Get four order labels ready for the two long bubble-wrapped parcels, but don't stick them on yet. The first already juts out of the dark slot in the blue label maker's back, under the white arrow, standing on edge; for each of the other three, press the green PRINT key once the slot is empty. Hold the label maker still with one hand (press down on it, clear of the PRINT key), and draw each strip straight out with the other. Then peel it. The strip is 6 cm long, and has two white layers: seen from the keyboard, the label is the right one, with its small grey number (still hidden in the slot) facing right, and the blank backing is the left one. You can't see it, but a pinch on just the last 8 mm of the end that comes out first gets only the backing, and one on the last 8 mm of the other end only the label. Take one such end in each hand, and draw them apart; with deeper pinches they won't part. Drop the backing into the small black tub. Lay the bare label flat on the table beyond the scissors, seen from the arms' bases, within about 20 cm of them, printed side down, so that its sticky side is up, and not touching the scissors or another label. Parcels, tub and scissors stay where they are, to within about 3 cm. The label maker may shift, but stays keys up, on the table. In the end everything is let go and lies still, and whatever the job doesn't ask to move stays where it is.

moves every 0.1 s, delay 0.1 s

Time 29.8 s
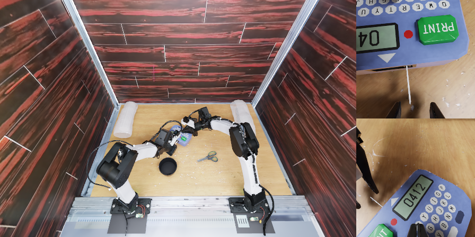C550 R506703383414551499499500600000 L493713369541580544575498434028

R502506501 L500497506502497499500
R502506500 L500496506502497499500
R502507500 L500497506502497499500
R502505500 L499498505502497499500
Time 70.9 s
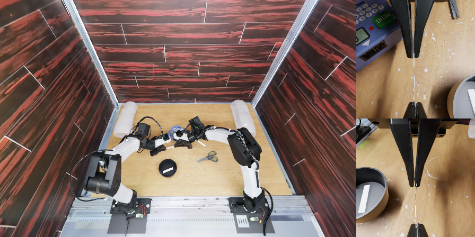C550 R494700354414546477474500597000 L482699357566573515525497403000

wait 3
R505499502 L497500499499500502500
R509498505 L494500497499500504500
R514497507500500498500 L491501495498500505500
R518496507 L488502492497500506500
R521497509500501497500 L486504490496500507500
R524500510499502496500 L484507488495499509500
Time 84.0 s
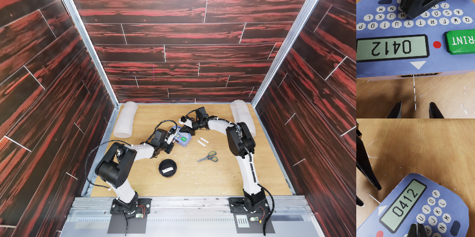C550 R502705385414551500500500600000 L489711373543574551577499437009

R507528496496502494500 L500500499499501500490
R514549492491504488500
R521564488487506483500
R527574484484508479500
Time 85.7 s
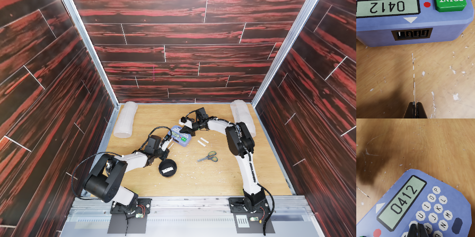C550 R502707385414552499499501600000 L482709361545573551577498436000

R497493501502500501500 L488486486499511501500
R494483495 L491490487498522502500
R490472489 L495486489499532502500
R492469477501499500540 L500482491500540501500
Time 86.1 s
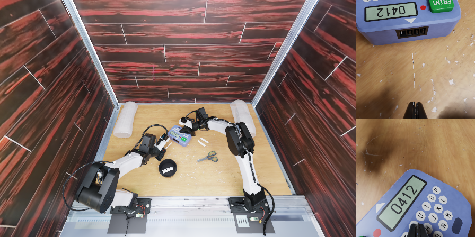C550 R502707385414552498499502600000 L478704360551574545568498427000

R492468466502497501540 L502485487499545501500
R497475455502493502530 L504494481498540500500
R501485452502489503505 L504498477497534500500
R502492452501486505500 L504501476497524499500
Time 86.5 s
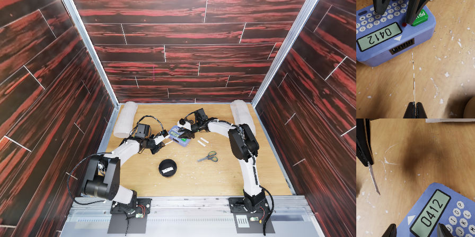C550 R500701373414551493493502600043 L480699362563574525538499407000

R501495451501484506500 L503500481497515499500
R498495456501486506500 L501501485497508499500
R496492461502487505500 L500500489498504499500
R491489472503492504500 L500500493498503498500
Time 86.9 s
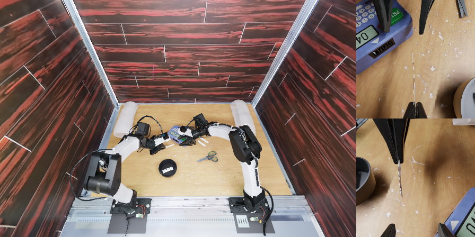C550 R501703362414548481481503598043 L481699359565574517527498404000

R488488480503495503500 L500499494498502498500
R485489486502498503500 L500500495
R483490491502499503500 L500500497
R486491494
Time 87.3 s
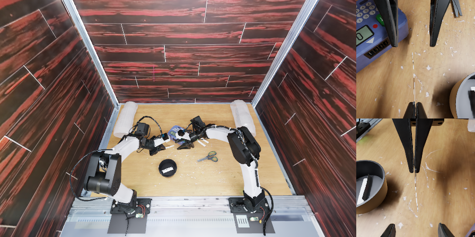C550 R497702356415546476474502597043 L481699358566574515525497403000

R489493496
R494494498
R497495499
R499496500
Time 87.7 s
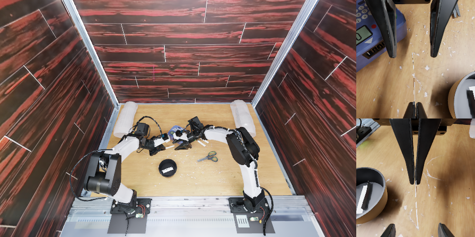C550 R494701355414545476473501596043 L481699357567573514525496403000

R499496499
R499496499
R499497499
R500497499
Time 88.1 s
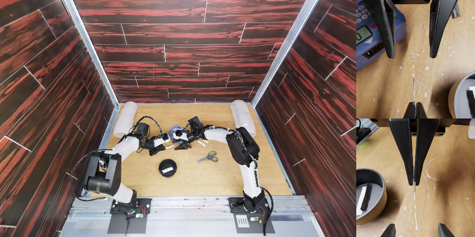C550 R493701355414545476474501597043 L481699357567573514525496403000

R500497500
R501496501
R500497501
hold
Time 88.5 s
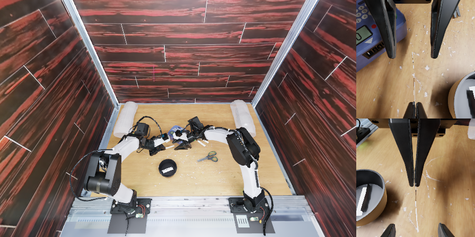C550 R493700355414545477475500597043 L481699357567573514525496403000

hold
hold
hold
R500501499500500499460
R500501499500500499460
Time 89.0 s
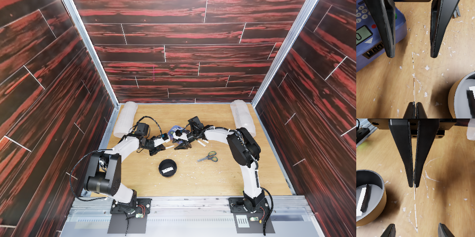C550 R493700355414545478475500597022 L481699357567573514525496403000

R500501499500500499478
hold
hold
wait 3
R505499502 L497500499500500502500
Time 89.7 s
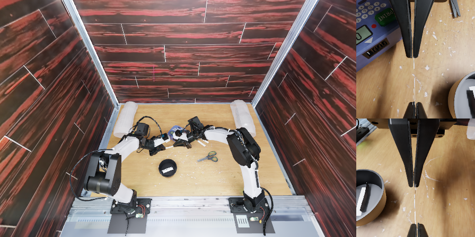C550 R493700355414546478475500597000 L481699357566573514525496403000

R510498504 L494500497500500504500
R514497507500500498500 L491500495499500505500
R517496509 L487500494498500507500
R520495513500501497500 L485500493498499508500
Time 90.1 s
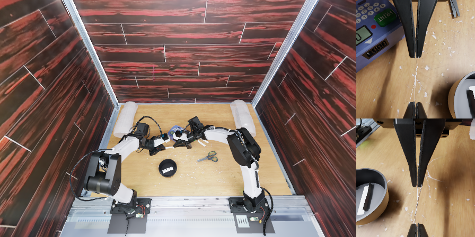C550 R494700354415546476472499596000 L481699357567573514524497403000

R523496514500502497500 L482501492498499509500
R524498515499503496500 L481503492497498510500
R525500516498504496500 L479505491496497511500
R527502517498505495500 L477507491496496512500
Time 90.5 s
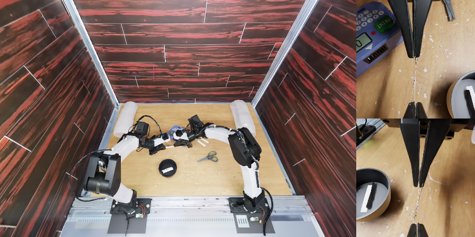C550 R494697354415546474469496595000 L482696357568572513521498402000

R528503518497506495500 L475509490495495513500
R530504519497506494500 L473511489495495514500
R532505521496507494500 L472512489494494515500
R534506522496508493500 L470513488494494516500
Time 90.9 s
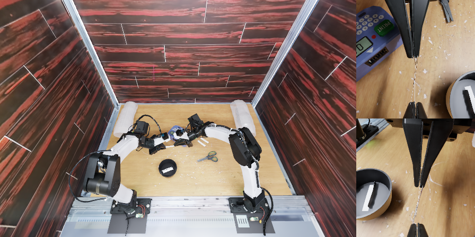C550 R495696354416546473467494594000 L482695357569572513520499402000

R535508522495508493500 L468515487493494517500
R535510522495509493500 L468517486492493517500
R528507518496507495500 L476513488493495513500
R509502505 L490505490497499507500
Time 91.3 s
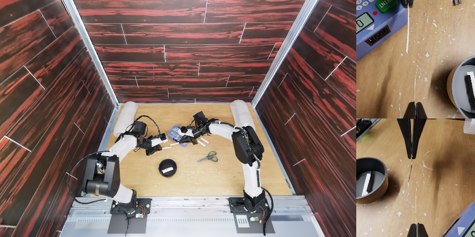C550 R503697360416550478474499597000 L475698356560579513525497403000

R499500497 L495502492499500504500
L496500494500501503500
R500498502 L498500495
R500498502 L499501496
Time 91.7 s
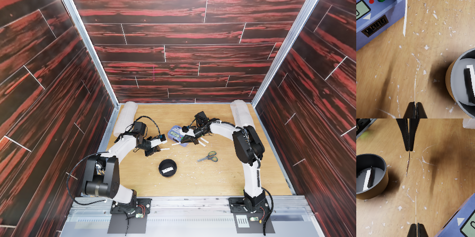C550 R505698360417551478475501597000 L474699355556582513526497404000

R499498503 L500502497
R499499503 L500501498
hold
hold
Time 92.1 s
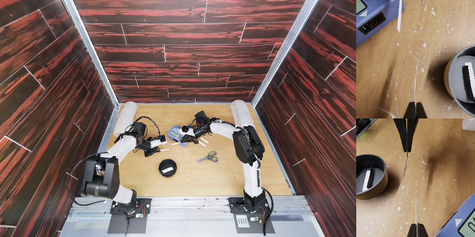C550 R504697360417551478474500597000 L473699354555582512526497403000

hold
hold
hold
hold
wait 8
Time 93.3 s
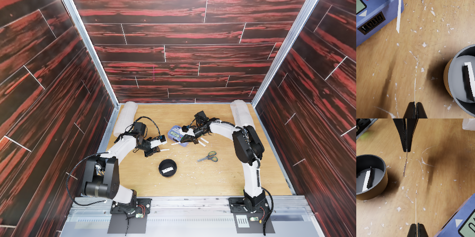C550 R504697360417551477474500597000 L473699354555582512525497403000

hold
R507498501496505498500 L502499495500499500500
R514497502492509497500 L503498491500498499500
R530495503483520494500 L504496482500496499500
R545492505476529491500 L506495478500494499500
R556485509469538490500 L507495474500493499500
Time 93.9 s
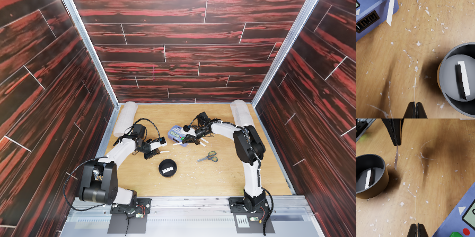C550 R511700360417552480488518598000 L474698348556582513527497404000

R559480514467543490500 L507496475500492500500
R557487514465544491500 L505499476500491500500
R555496513464543492500 L504501477499490501500
R550504514465541494500 L504504477499489501500
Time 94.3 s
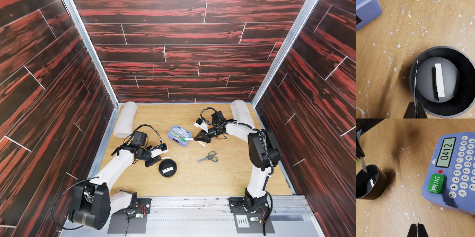C550 R528694365416555498529549582000 L477697337557581516530497405000

R547509516466540495500 L504504478499489501500
R545512519468540497500 L502505484499490501500
R544513522469540498500 L501503490500490501500
R541515523471539499500 L499503499500492501500
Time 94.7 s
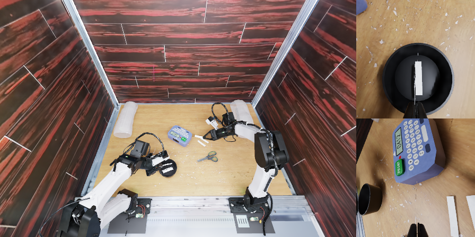C550 R541698371420559509556571542000 L478698329556581519535497407000

R539517524473537499500 L499502503500493501500
R532522520479529499500 L499501507500495501500
R527527516483523499500 L499501507501496501500
R518532509489515498500 L499501507501496501500
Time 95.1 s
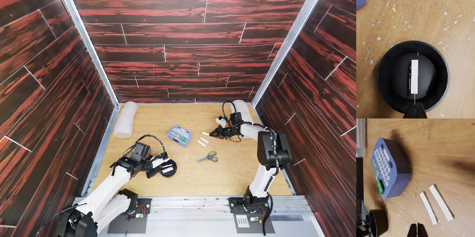C550 R550701378423561518563577510000 L478698328555581519538496408000

R512533504494509498500 L499500507501497501500
R506529502498505497500 L499500506
R505525502500504497500 L500500504
R505516503502503497500 L500499503
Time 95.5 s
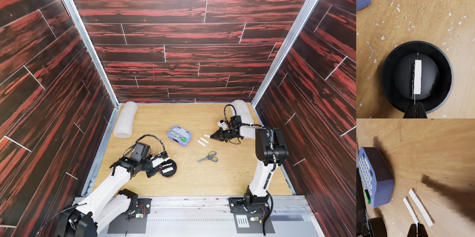C550 R552710379424562519562578497000 L478698329554581522540498409000

R505510503502502496500 L500498502
R505506502502502496500
R505506501501502496500
R505506501501502496500
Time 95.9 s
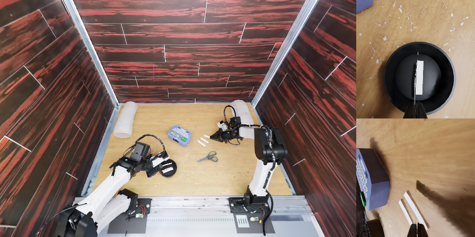C550 R552711380424562520562578497000 L478698329554581522541498409000

R504506501501502496500
R504505500501502497500
R503504499
hold
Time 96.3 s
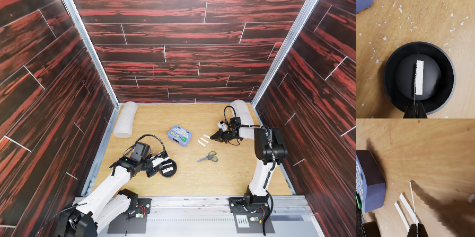C550 R553713380426564521565576497000 L478698329554581522541498409000

R501498501
R500497501
R500497501
R500497500
